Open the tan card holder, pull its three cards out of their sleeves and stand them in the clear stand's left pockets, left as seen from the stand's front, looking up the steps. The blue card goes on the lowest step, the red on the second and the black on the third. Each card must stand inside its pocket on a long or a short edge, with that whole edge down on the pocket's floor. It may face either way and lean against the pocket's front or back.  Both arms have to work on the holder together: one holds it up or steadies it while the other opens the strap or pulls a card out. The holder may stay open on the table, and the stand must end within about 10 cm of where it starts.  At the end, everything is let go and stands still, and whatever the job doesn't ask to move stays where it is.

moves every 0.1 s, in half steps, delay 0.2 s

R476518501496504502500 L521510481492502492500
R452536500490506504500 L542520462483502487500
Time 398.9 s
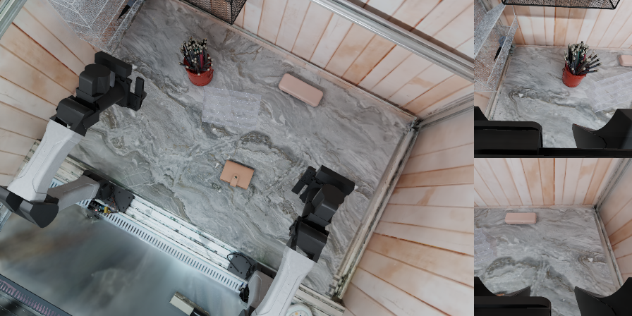C583 R559744263536569563586501450074 L423744336534569564588499453075

R434552499486510507500 L558528447477502481500
R428566493484510509500 L561534439475504481500
R431570489482510509500 L555542440473504483500
R431568489482508509500 L551546440473504485500
R451554488486508509500 L540538454477502489500
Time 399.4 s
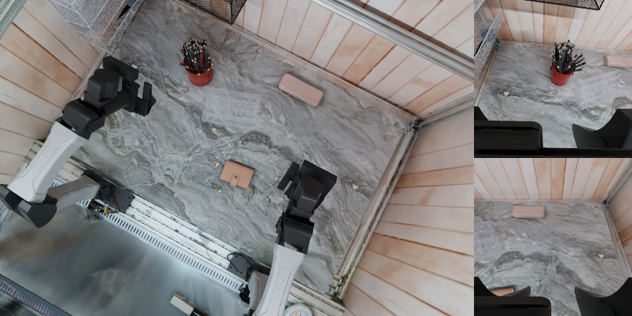C583 R546751265533573560588500452074 L433746329543570557586488451075

R449556488484508509495 L540534456479504489495
R443564488482506509495 L544534456479504489495
R432576491478504509500 L552542448477506489500
R443572488478504509500 L542540454480504491500
R447572486478504507500 L540542456480504493494
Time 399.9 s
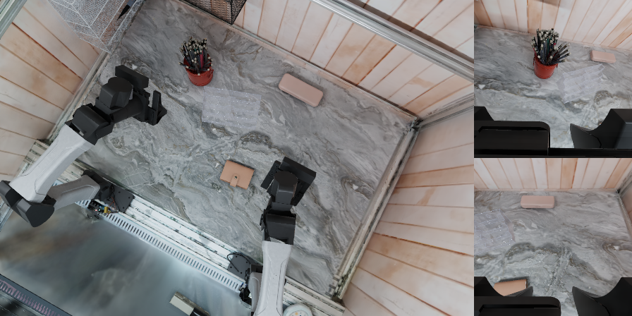C583 R534756267530575559588502453067 L441748322550572549583477449069

R445570486478502507500 L540544458480504493494
R433574487476500505500 L546548452478506493500
R443568486478500505500 L538548458478506495500
R445568484478500505492 L538550456478506495495
R445568484478500505492 L540552454478506495495
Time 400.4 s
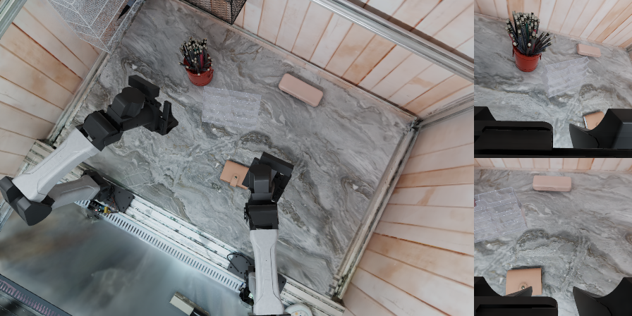C583 R519766268522582553591502458068 L450752313558572539578467447064

R441572487478500503500 L544554448476508495500
R447566486480500503500 L538550456478508497500
R457558486482502503485 L530546463480504499484
R467550487486502501485 L527542467482504499484
R470546489486502501500 L523542467484504501500
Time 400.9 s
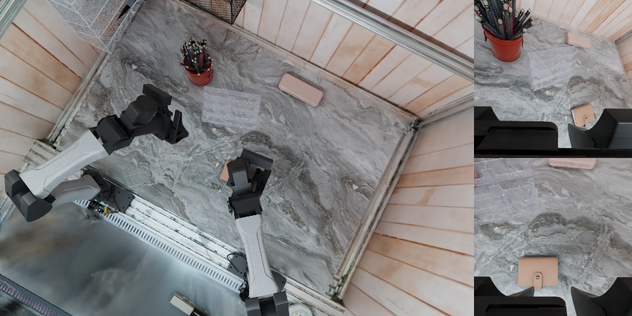C583 R508774268518586547592501461056 L457757306562572531574459446054

R472542491488502501505 L519542469484502501507
R478536493490502500500 L513540473486502503500
R484530495492502500500 L509538478486502503500
R486526497492502500500 L507538482488502505500
R486526497492502500500 L507538480488502505500
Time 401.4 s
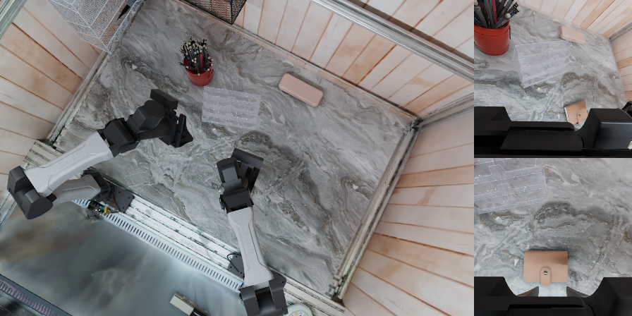C583 R501779268516589542593500463046 L462759302566571525571454446043

R484524497492502500500 L507540478488502505500
R482522499494500500500 L505540478488502505500
R486516501 L501538482488500507500
R492512500 L499536486490500506500
R496510502 L495534488490500506500
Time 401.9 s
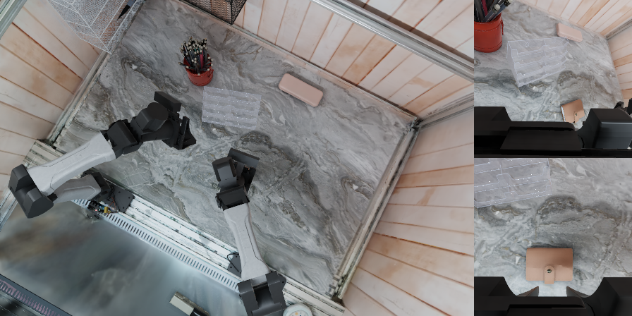C583 R499782267516590539593499464046 L464760300567571523569452446043

R496508502 L496532490490500506500
R496508502 L494532490490500506500
R498510500 L494534490490500506500
R498510498 L494530490492500506500
R500506498 L496518494496500504500
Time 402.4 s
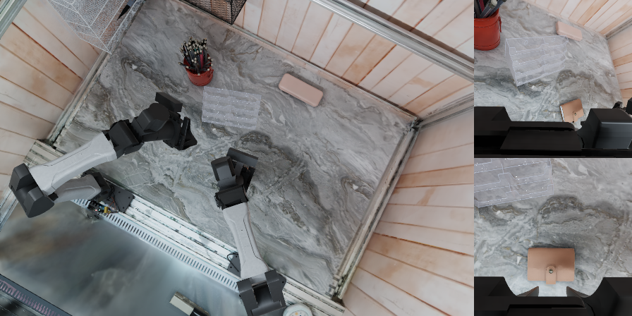C583 R499782267516590539593499463046 L464761299567571522569451447043

L498504498
hold
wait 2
R499526516494498504500
R497550534488498509500
R495552534488496511500
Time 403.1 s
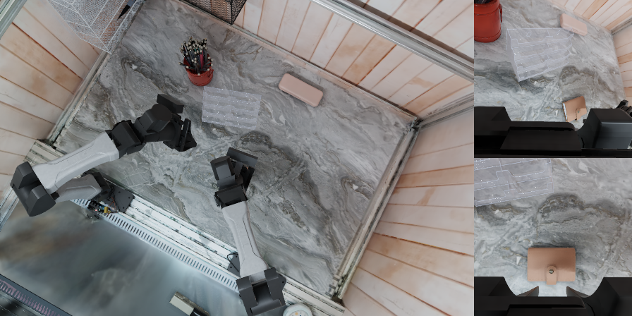C583 R498783268516591538593499463046 L464765298565574520571452449043

R503540526496498506500
R507526516502498502500
R504514508
R508516496496498500500
R509514488494498498500
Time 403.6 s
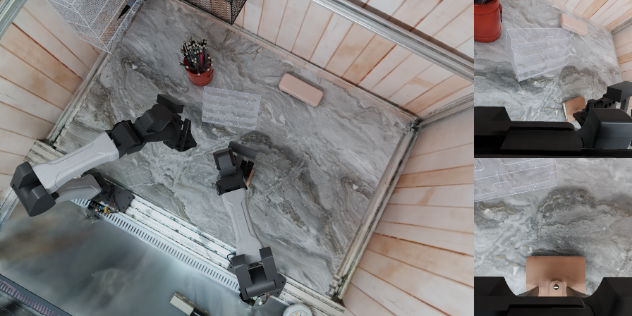C583 R498792272514593534593500462046 L464765298565574520571452449043

R511514485494498498500
R509510486494498498500
R509510486494498498500
R509510486494498498500
R511510483494498498483 L504496502
R509510484492498498483 L508492502500498496500
R509500482494496498470 L531496483491500488500
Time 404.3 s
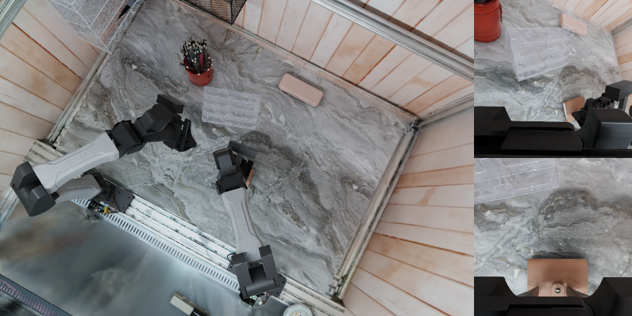C583 R498793273514593534593500462036 L464765298565574520571452449043

R507488484494494500484 L555500466485502483500
R507480482494494498487 L572506451479504477500
R525478467496488498488 L576516443475508479500
R542478454498482498488 L576526443473508481500
R550478450502480500488 L568526447475506483500
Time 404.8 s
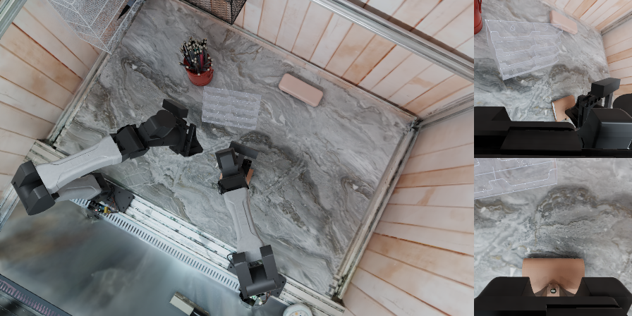C583 R499793271513594533593499464018 L470764292571569514565444449043

R552480450502480500490 L570524445477508483494
R548480454504480502490 L570520445477508483494
R542482460504480502490 L568518449477508483500
R544482460506482502490 L568522447475508483496
R544482462508482502490 L568524443475508483492
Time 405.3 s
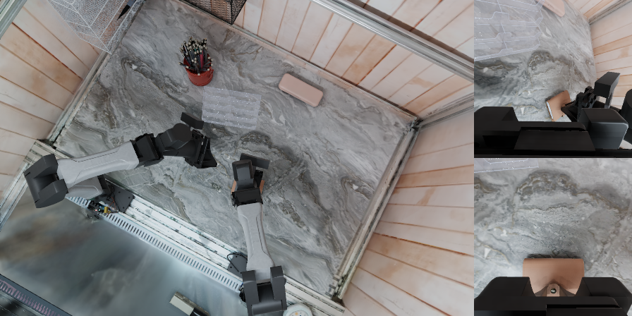C583 R511792259511595530596498473018 L483770279578563499556430455039

R542482464508484502490 L564522445477508485500
R531488481510490502490 L564524443477508485496
R520494495510496500490 L566522443475508485492
R510500502510498502490 L562524447477508487500
R504500506510500502490 L560532449480508491495
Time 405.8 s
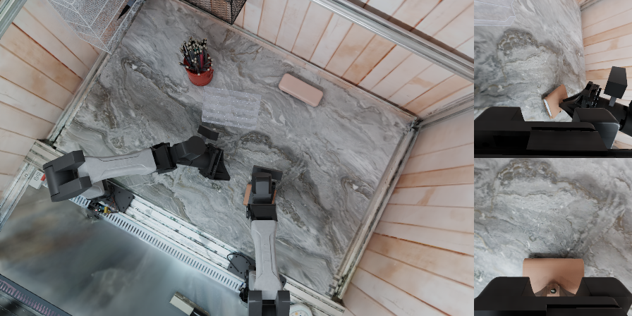C583 R519791251509595531597498477018 L493775269582556488548422460023

R502498510510502502490 L564532451482506493493
R501496512510502500490 L562524461484504493500
R500494510508502500490 L571526469492502498496
R500494508508502500490 L575532475498500504493
R500494508506502500490 L565528485
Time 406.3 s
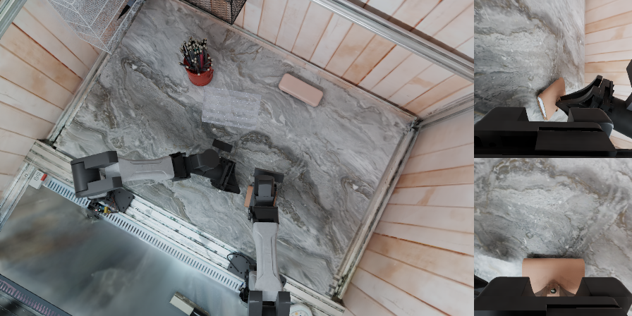C583 R520793250508595531597499477018 L502785258581554477546417467015

R500494508506502500490 L548532494502498502500
R500494508506502500490 L530536501500498502500
R500494506 L522542505
R500494506 L520540507
R500488502504502500490 L514528509500498500500
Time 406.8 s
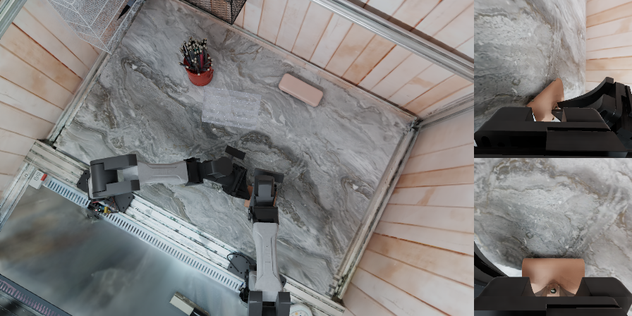C583 R520793250508595532597499477018 L510790253580554475545418466011

R500480498500502500490 L512522509500498502500
R500470502502502500490 L508522510
R498462506504502500490 L508524508
R498462500522502495490 L508524508
R494464494538502492490 L506526508502496506500
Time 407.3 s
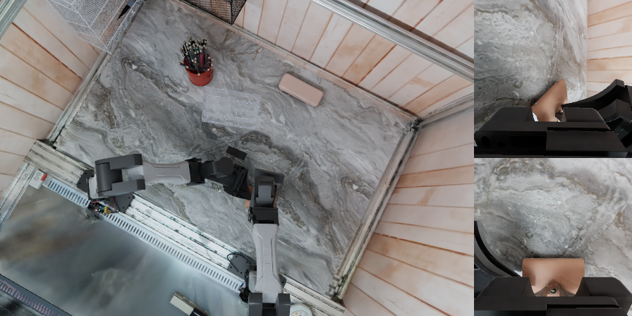C583 R520793250508594532597499477018 L511791253581553474544417466011

R491472482552502490490 L502532510502496508500
R485482477554502490490 L497542514503494512500
R491490488536502492490 L497534512503496512500
R494494496516502497490 L497530512502496510500
R496498494 L497506514502494508500
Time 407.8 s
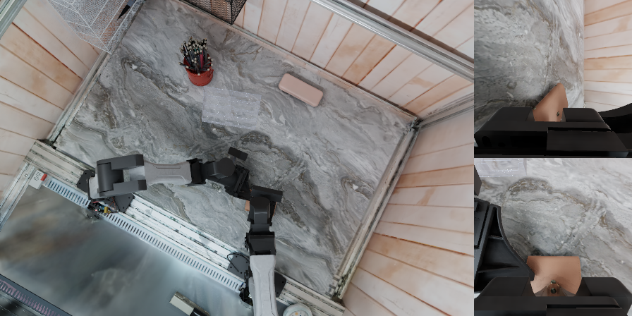C583 R520788245516580557597498476018 L512790252581551472542415467010

R491502484502498500490 L497482516502492504500
R488492456504488500514 L493466516500484492500
R487480431506476500500 L489450519499476480500
R489486426500476500500 L489450519499476478500
R504504444496466500500 L488436507497476470500
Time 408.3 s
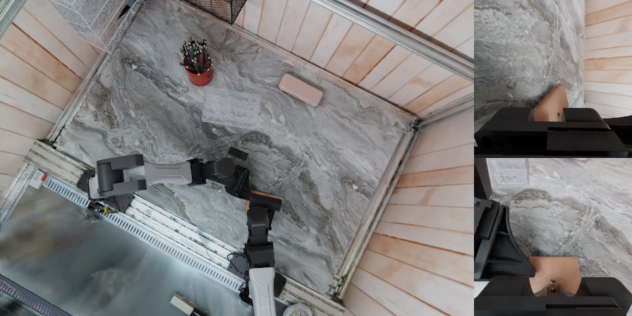C583 R519785242514575565598500478034 L511791253582553477545416469010

R522522461494458498500 L486434497497474466500
R535532468494448496509 L477442483495474468512
R523526479500438496509 L483442471495478468512
R500516492502438498506 L499432474495484466505
R492514496502444500487 L509432480495490470512
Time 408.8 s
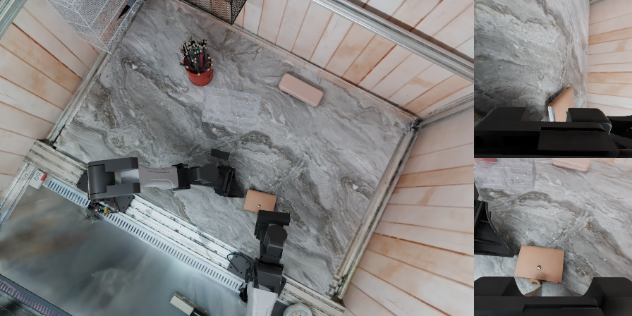C583 R528785236507572569600499491042 L503795254586550492547415475024

R490512498502452502487 L515438483495494474514
R500508498502464502500 L513448483497498478507
R500506498504470502500 L507466484497500484500
R500500500504472502500 L505470482495502486500
R500498500504476502500 L505474480495504488500
